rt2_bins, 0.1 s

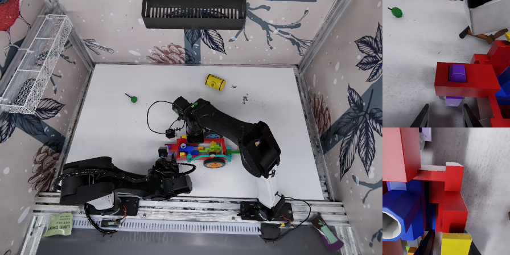R 273 -11 63, 2 5 -100, 99 11 2, 31. L 198 97 43, 89 5 -45, 7 -100 4, 37. Camera -100 -22 908, 45 3 -89, 4 -100 -1

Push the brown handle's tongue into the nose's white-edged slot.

0 128 128 130 128 128 128 167 128 128 128 128 128 128 152
